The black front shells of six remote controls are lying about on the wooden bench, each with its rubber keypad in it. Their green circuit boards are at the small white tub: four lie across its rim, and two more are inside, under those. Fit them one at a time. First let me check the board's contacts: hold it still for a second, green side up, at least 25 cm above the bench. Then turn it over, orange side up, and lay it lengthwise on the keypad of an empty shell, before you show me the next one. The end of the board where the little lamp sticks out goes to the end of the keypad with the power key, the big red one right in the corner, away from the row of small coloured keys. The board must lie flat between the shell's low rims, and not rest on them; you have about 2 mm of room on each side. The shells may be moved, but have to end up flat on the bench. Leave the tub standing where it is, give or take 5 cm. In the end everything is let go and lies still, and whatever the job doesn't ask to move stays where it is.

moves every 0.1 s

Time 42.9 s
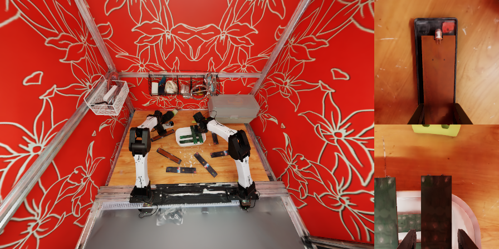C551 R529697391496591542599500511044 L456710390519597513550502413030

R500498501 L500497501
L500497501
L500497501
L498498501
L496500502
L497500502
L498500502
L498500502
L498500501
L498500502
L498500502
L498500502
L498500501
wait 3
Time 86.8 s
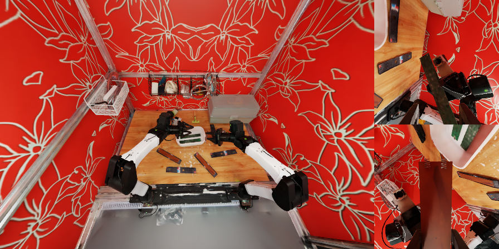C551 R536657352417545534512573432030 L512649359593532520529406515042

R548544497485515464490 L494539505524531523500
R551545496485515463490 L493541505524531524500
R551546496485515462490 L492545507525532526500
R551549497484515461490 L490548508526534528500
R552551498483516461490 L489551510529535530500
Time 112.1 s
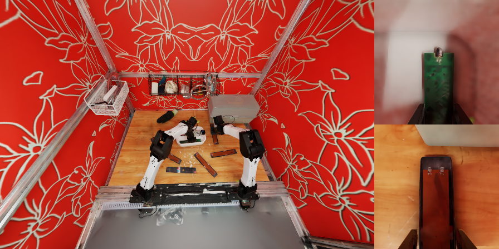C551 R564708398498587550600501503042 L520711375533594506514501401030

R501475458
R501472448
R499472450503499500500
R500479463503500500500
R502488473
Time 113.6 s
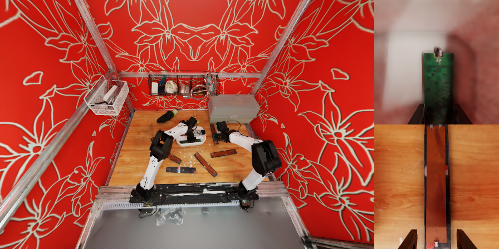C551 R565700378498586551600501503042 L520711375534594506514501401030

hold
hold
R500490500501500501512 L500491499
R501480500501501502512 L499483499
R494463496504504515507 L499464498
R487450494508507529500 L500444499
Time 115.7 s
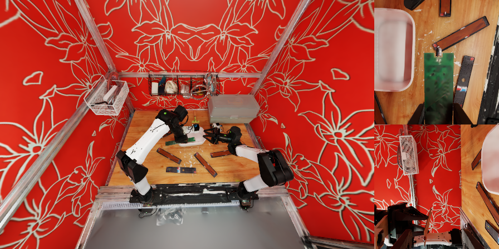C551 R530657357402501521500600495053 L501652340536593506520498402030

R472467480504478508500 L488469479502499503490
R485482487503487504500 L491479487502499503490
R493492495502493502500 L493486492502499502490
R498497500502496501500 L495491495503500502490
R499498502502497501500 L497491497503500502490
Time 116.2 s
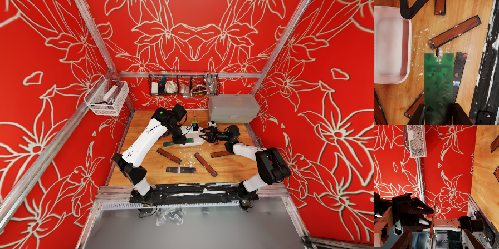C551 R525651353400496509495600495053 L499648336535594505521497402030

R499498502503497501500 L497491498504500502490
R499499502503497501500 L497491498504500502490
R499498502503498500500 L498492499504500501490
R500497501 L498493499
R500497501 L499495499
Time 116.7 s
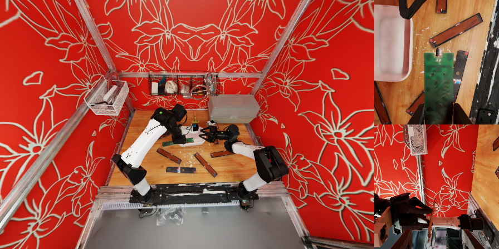C551 R524650353400495506495600497054 L499646336533594507521500402030

L499496499
L500498500
hold
hold
hold
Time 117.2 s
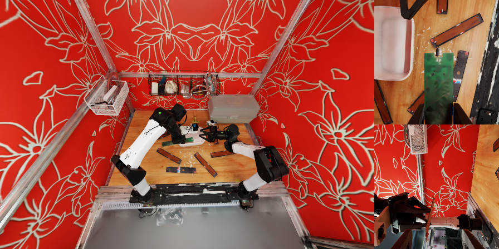C551 R524650353400495506495600498054 L498645335533594508521501402030

hold
hold
hold
hold
hold
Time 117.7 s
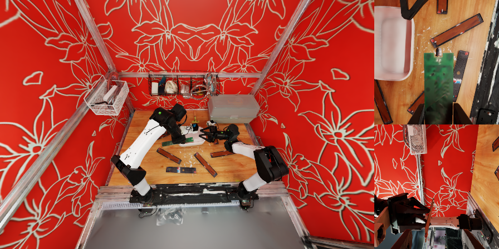C551 R524651353400495506495600498054 L498645335533594508521501402030

hold
hold
hold
hold
hold
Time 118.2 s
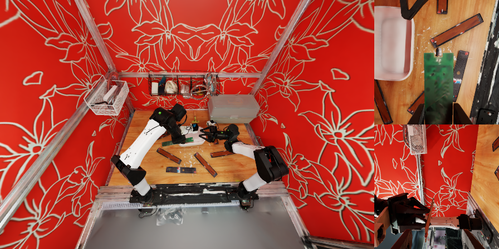C551 R524651353400495506495600498054 L498645335533594508521501402030

hold
hold
hold
hold
hold
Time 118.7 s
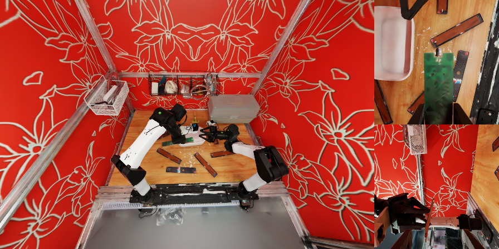C551 R524651353400495506495600498054 L498645335533594508521501402030

L502501501504504497490
L504501503509508494490
L508502503519517488490
L513500504528525482490
L518496507536531477490
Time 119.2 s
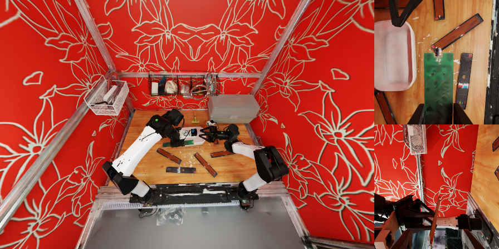C551 R524651353400495506495600498054 L499649333543589515507513401030

L523491513540533474490
L527489518543535472490
L529489518544536472490
L530488516545537472490
L530484513546538471490
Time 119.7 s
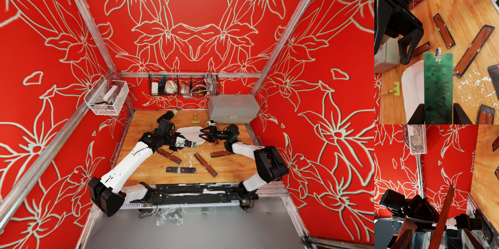C551 R524651353400495506495600498054 L505653336574563524481554418030

L530480510547538471490
L528479507548538470490
L527479504548538470490
L525483503547538471490
L524486501543535474490
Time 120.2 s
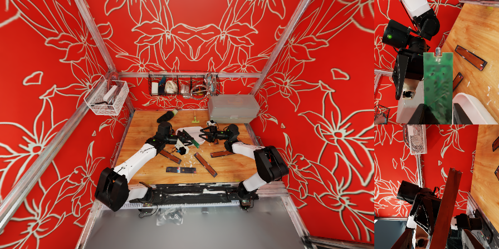C551 R524651353400495506495600498054 L514652339596526508479590462030

L522486497540532475490
R496497498 L517486495532525480490
R492495497 L513488494525518485490
R484493495 L507491493517511491490
R476492493 L503493494511507494490
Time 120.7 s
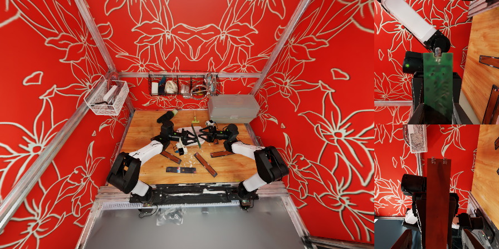C551 R521649352400495504495600498054 L519649340599507489492600494030

R478494496 L502497495506504497490
R484498499 L502501497503503499490
R492500503499504500500 L502503498
R496501504499503500500 L502504498
R498501503 L502503499
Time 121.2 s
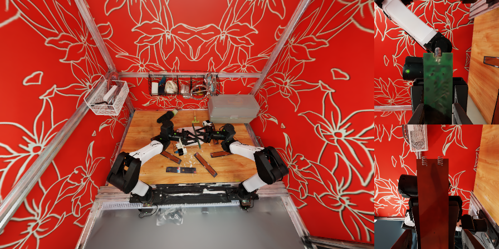C551 R517648351400495504495600498054 L520648339599506487494600499030

R498501502 L501503500
R498501502
R498501502
R498501501
hold
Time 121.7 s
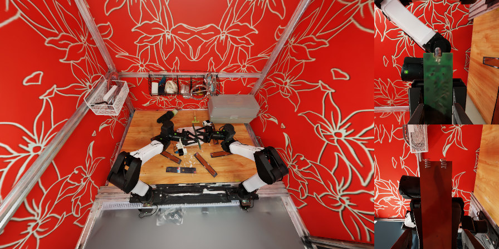C551 R516648351400495505495600498054 L520649339599506486494600499030

hold
hold
hold
R500500500501500500466
R500500500501500500466
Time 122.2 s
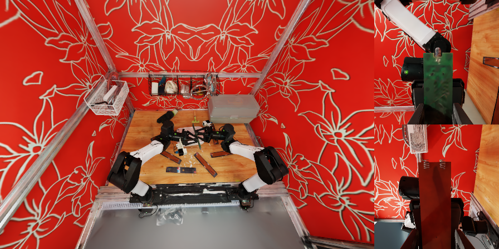C551 R516648351400495506495600497034 L520649339599506486494600499030

R500500500501500500481
R500500500501500500490
R500500500501500500490
R500500500500500500490
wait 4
L500500500499499500524
L500500500499499500524
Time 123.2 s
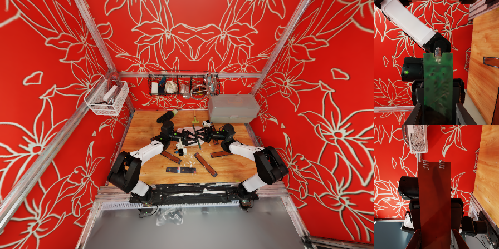C551 R516648351400495506495600498030 L520649339599506486494600499043

L500500500499499500518
hold
R507503500502499498490 L492500500
R513506500504498497490 L485500500
R509511494510493492490 L471500505500496500500
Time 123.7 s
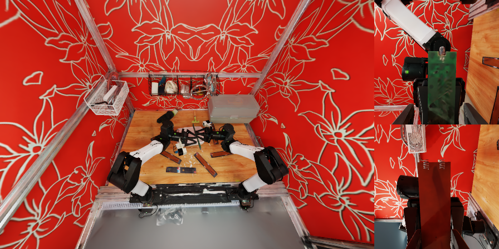C551 R517650352400497505497600499030 L518649340599506487494600497052

R503515487515489489490 L459499510501492500500
R496516480517486487490 L454498516502489499500
R495518478518485486490 L456499518502489499500
R493522475517484485490 L458501522502488500500
R492526473516484484490 L460501524502487500500
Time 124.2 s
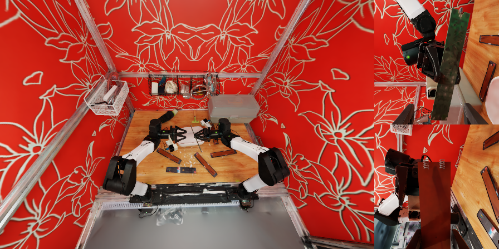C551 R515653349401514494512597522030 L501649350600506505495600495052

R490532469518482482490 L460500525502486500500
R488539467520481479490 L461499526502486500500
R484550464524478474490 L461499528502486500500
R482559462527476470490 L462499531502485500500
R482563460530475467490 L464499533502485500500
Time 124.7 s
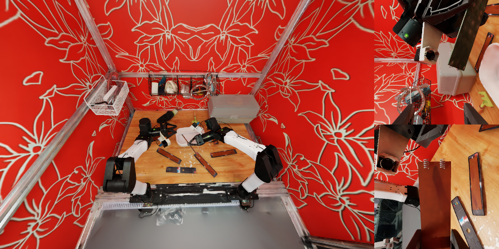C551 R505663337412543479525578558030 L486649361597506524496600494052

R483564461532475466490 L466498534502484500500
R485564464534475465490 L474497528503487501500
R485564468535476465490 L480496522503490501500
R485566473535477466490 L488496514503494501500
R486567476535478466490 L492497510502496500500
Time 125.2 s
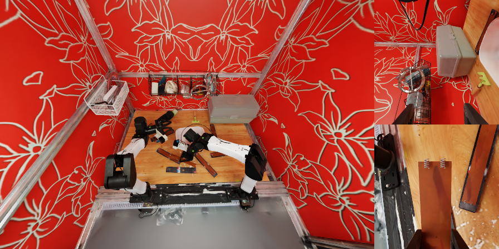C551 R492683320445581482519533592030 L478649368593506535496600494052

R489569483532482469490 L495498507502497500500
R491570488529484472490 L495497506502497500500
R499558498520491480490 L495498506502497500500
R503544505513496488490 L496498505502497501500
R505524509507500495490 L496499504
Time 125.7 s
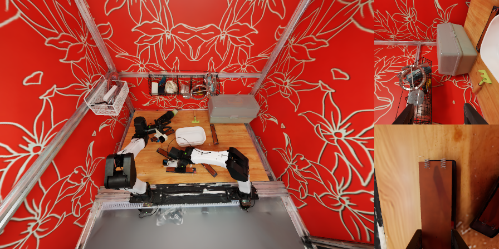C551 R487703313470595500504501600030 L477649369593505537496600495052

R505513508503502497490 L498499503
R507513503500502497490 L498499502
R509513500498502496490
R509513499498502496490
R510513499497501496490
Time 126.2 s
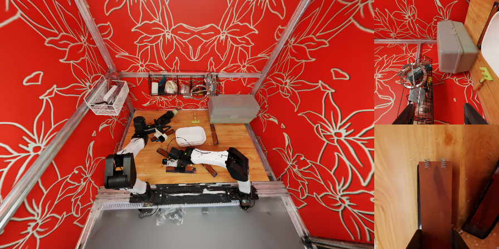C551 R486704315470595504504498600030 L477649370592506538496600496052

R509512498497501496490
R507510499498501497490
R505507499498501498490
R503504499
hold
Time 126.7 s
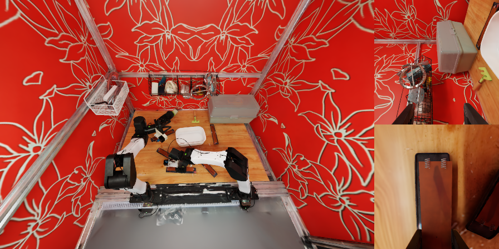C551 R488707315473596503505499600030 L477649370592506538495600495052

hold
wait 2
R499500498
R499502497500500501490
R501504497500500500490
R502505497499499499490
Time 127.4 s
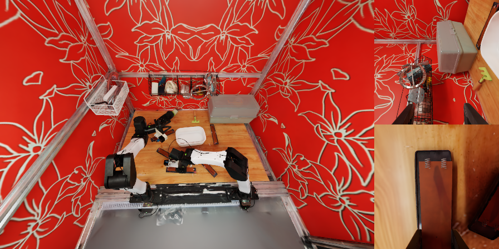C551 R489708315473596502505500600030 L477649370592506538495600496053

R501503498
R499501498
hold
hold
hold
R499500499501499500514
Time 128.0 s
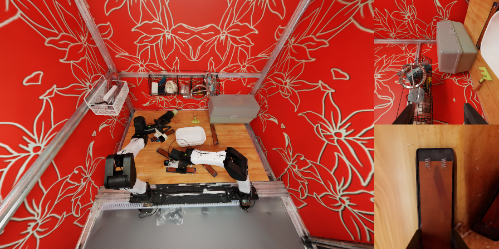C551 R489708314474596501505500600031 L477649370592506538495600496053

R499500499501499500514
R499500499501500500510
hold
hold
hold
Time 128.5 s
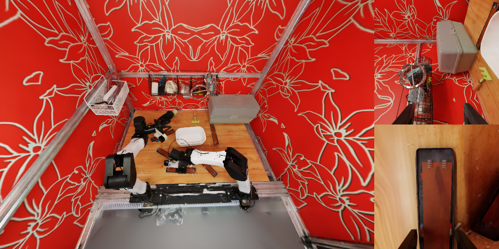C551 R489708314474596501505500600042 L477649370592506538495600496053

hold
hold
hold
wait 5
R501492499
R501484499
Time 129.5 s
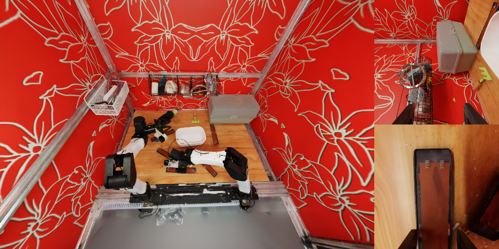C551 R489708315474597502505500600042 L477649370592506538495600496053

R501468501501500504500
R499451504503500508500
R497447505504500511500
R495448505504500511500
R495462504503500509500
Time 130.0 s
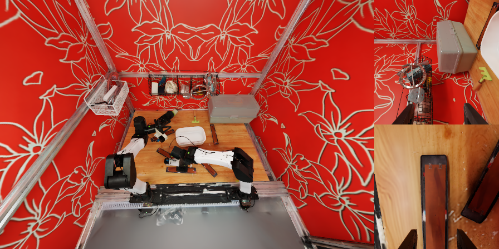C551 R489699314469595504505498600042 L477649370592506538495600496053

R497476503502500505500
R499483503501500503500
R499483503501500503500
R498482504501500504500
R498482504501500504500
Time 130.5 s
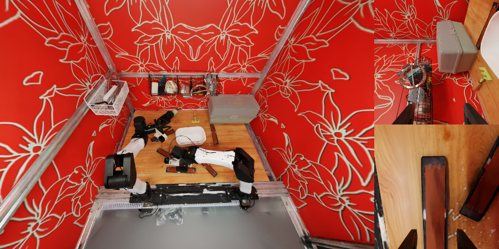C551 R489698314469595504505498600042 L477649370592506538495600496053

R497483503501500504500
R497485503501500504500
R498491502
R500498501
R500502499
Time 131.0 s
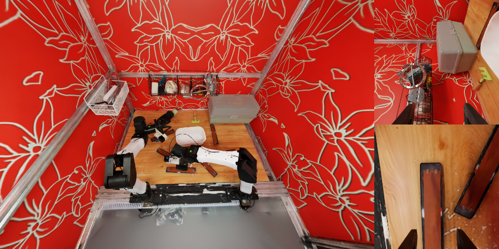C551 R489693315465593506506496600042 L477649370592506538496600496053

R500502499
R500502499
R500502499
R500502499
R500502499
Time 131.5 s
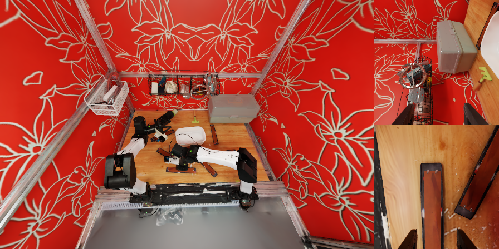C551 R489693315465593505506497600042 L477649370592506538496600496053

R500502499
R500502499
R500502500
R500502500
R500502500
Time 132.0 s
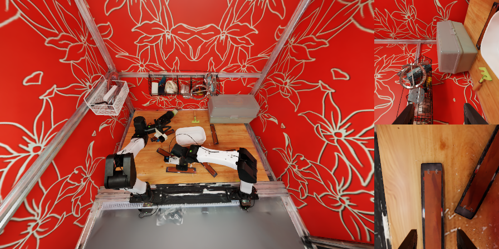C551 R489693315465593505506497600042 L477649370592506538496600496053

R500502500
R500502500
R500502500
R500502500
R500502500
R500502500
R500502500
done
